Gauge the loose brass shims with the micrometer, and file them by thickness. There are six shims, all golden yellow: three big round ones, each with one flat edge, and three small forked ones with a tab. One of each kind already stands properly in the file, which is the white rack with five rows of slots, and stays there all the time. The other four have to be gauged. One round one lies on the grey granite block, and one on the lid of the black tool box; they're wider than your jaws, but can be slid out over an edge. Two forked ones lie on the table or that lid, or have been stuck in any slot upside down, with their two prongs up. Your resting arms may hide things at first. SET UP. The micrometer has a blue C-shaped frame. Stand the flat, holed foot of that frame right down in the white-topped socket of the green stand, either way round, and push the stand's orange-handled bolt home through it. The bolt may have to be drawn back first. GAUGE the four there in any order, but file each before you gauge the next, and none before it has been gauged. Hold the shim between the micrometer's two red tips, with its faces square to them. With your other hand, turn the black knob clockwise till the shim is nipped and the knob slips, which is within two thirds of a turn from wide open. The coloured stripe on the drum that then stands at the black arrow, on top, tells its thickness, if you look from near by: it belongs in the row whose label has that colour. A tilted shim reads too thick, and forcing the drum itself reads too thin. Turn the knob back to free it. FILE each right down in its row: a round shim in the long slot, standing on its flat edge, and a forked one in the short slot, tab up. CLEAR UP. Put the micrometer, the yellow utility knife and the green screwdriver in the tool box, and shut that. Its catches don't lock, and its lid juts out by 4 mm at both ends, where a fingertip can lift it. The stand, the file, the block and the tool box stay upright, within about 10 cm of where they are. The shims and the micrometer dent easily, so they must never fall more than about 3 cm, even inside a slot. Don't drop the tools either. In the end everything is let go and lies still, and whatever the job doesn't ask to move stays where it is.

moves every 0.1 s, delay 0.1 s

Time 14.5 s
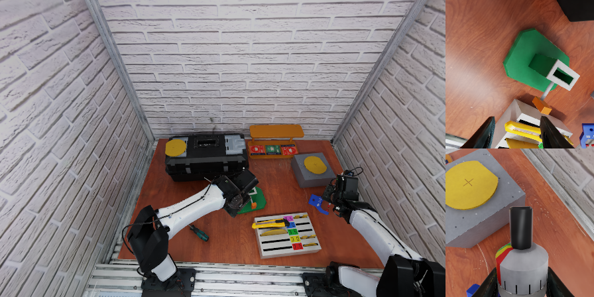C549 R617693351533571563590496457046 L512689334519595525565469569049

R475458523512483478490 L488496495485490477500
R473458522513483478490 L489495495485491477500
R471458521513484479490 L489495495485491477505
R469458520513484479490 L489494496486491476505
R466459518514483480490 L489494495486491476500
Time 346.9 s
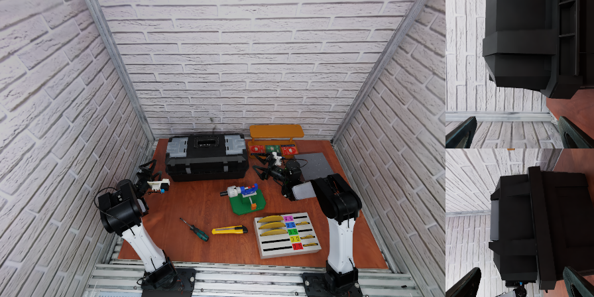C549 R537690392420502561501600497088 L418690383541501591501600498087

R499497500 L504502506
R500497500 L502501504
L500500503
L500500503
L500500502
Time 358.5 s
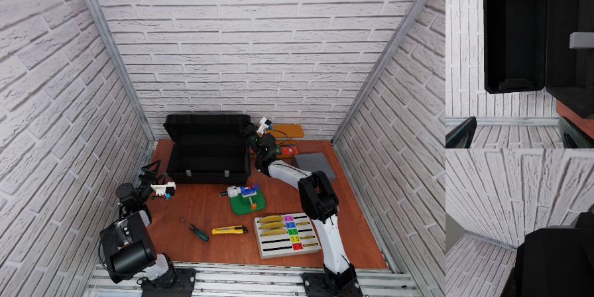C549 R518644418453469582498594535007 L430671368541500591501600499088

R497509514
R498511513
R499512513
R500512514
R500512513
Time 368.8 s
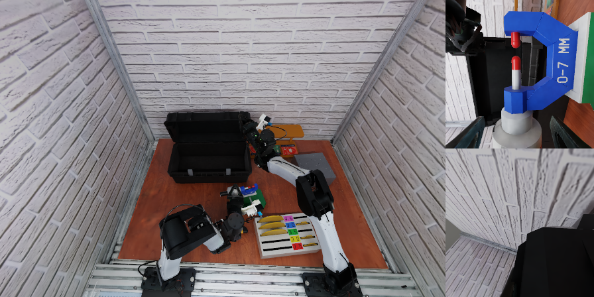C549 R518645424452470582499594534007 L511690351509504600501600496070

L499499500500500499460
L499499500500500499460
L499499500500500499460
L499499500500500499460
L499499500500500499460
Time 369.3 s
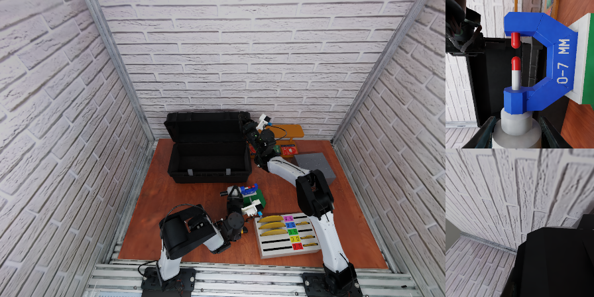C549 R518645424452470582499594534007 L511690351509504600501600496046

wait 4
L500490500503500495490
L501480501505500490490
L502471502507499485490
L502462503509499480490
L502456503509499480490
L502450503509499480490
L503444503509499481490
L503440503509499481490
L503448503508500483490
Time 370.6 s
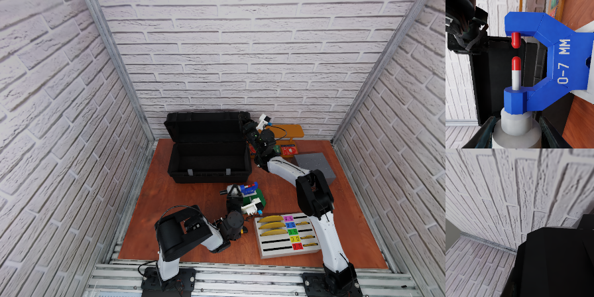C549 R518645424452470582499594534007 L510685352509502600506600497046

L504458502507500485490
L504469501506500488490
L503479501505500491490
L502481500504500492490
L502481500504500492490
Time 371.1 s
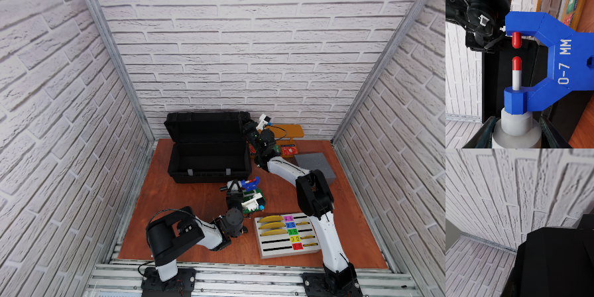C549 R518645424452470582499594534007 L511679352508499600513599500046

L502482500504500492490
L501483500504500493490
L500486499503500495490
L500492499502500497490
L500497499
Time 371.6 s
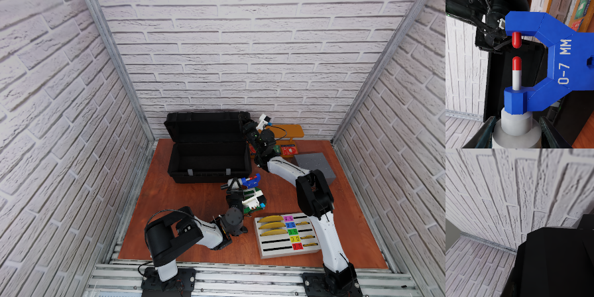C549 R518645424452470582499594534007 L511674352508494600520598504046

hold
L500503500
L500503500
L500503500
L500503500
L500503501
L500503501
L500503500
L501503500
L500503500
L500503500
L500503500
L500502500
L500502500
L492497511493502501490
L483492521486505501490
L482489522486505500490
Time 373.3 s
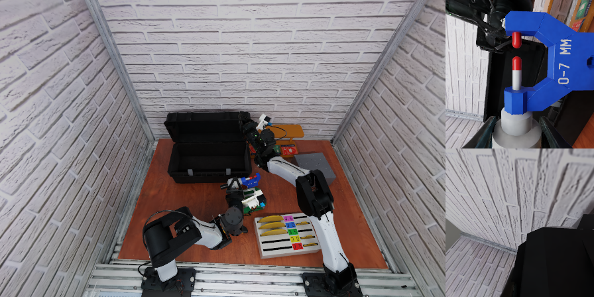C549 R518645424452469582499594534007 L510674354508497600518598501046

L481485524484506497490
L486494524480510499490
L492506518480511502490
L486504519478510501490
L485501520476510500490
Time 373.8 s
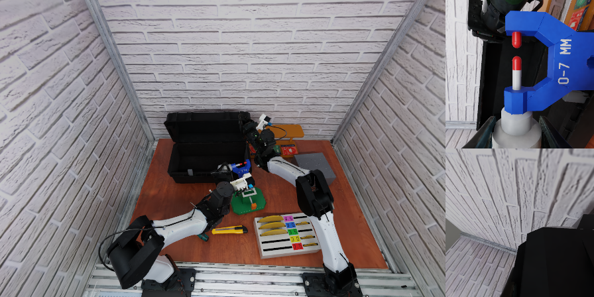C549 R518645424452469582499594534007 L500666365511514598519597484046

L490498516480510499490
L487494519481509497490
L488497521480509497490
L493500516483509497490
L494505523484507497490
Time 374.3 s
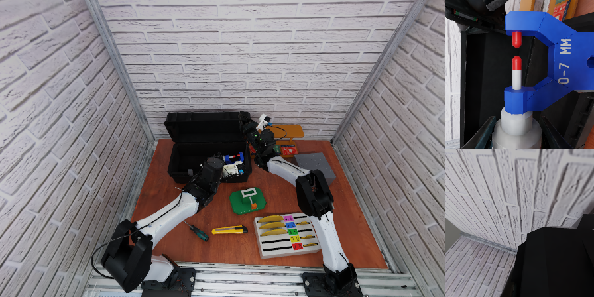C549 R518645424452469582499594534007 L492662377518536591517590461046

L497516526483507498490
L500519525484506499490
L497516529485505499490
L496512530486506499490
L498507527489506498490
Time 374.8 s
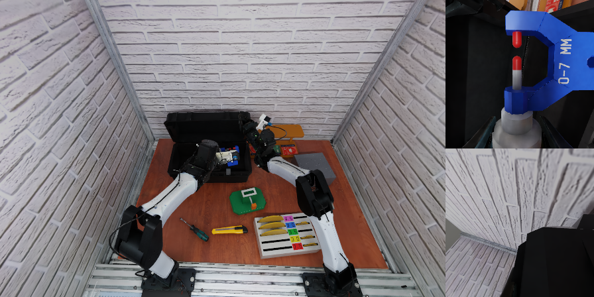C549 R518645424452469582499594534007 L490667389522552583516582444046

L498513527488505498490
L499521524486506499490
L503531522485505499490
L503538518485504499490
L504544510484504499490
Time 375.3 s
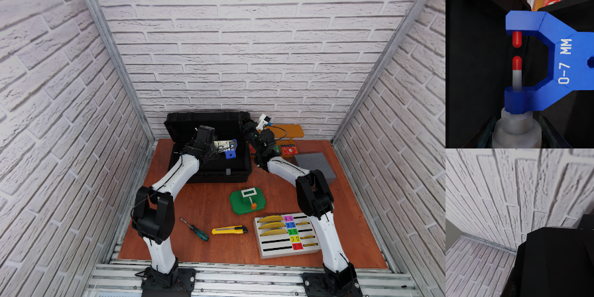C549 R518645424452469582499594534007 L488673402524562575515574434046

L506544508484504498490
L506541509485503498490
L505540510486502497490
L504538508486501497490
L504538505485501497490
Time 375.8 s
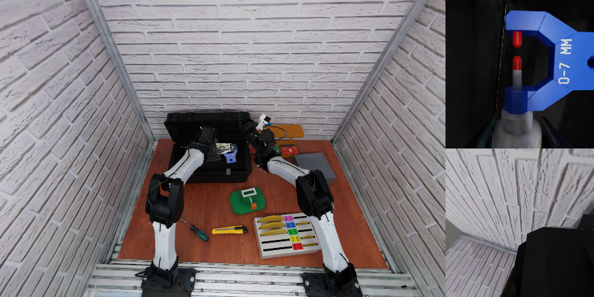C549 R518645424452469582499594534007 L489688407524572565513563424046

L503536499483501497490
L503534495481500496490
L502524492484500496490
L502523489484500496490
L502523488485500497490
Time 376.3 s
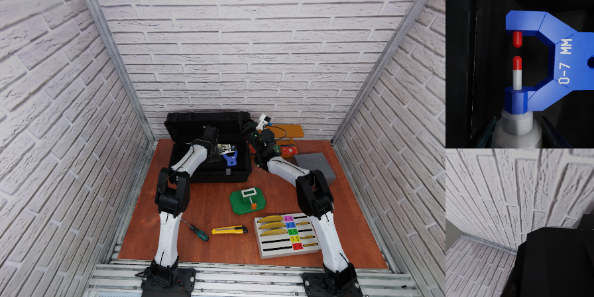C549 R518645424452469582499594534007 L490698410525581554513552416046

L502524489485500497490
L501521488487500497490
L501521487487500497490
L500518487487500497490
L501517490488500497490
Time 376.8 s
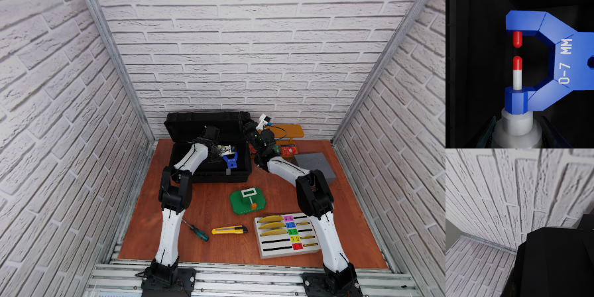C549 R518645424452469582499594534007 L491703410525585546514544411046

L501518490488500497490
L500517488488500497490
L501517487488500497490
L501516487488500497490
L501514487490500497490
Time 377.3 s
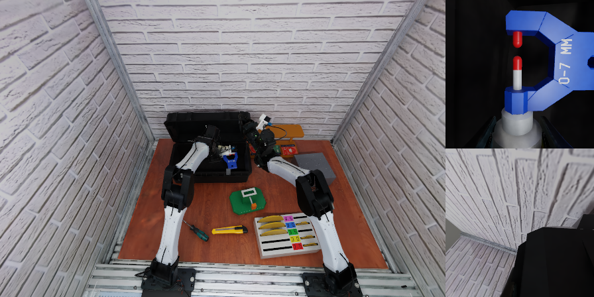C549 R518645424452469582499594534007 L491706410525587542514539409046

L500512487491500497490
L500511487491500497490
L500511487491500497490
L500511488492500497490
L500510489492500497490
